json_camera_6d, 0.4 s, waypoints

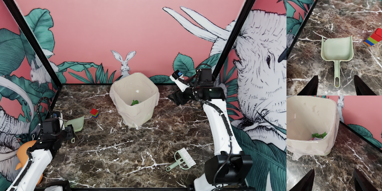R 154 -13 791, -52 -3 85, 72 -55 42, 66. L -415 187 860, -19 -6 98, 96 -21 17, 60. Camera 912, 0 -63 -78
{"right": {"position": [0.154, -0.013, 0.791], "rotation": [-0.459, -0.833, -0.308, 0.722, -0.552, 0.417], "gripper": 0.066}, "left": {"position": [-0.415, 0.187, 0.860], "rotation": [-0.194, -0.976, -0.101, 0.963, -0.209, 0.170], "gripper": 0.060}}

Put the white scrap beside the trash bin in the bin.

{"right": {"position": [0.175, 0.001, 0.778], "rotation": [-0.448, -0.829, -0.334, 0.691, -0.559, 0.459], "gripper": 0.066}, "left": {"position": [-0.415, 0.186, 0.861], "rotation": [-0.192, -0.977, -0.097, 0.965, -0.206, 0.164], "gripper": 0.061}}
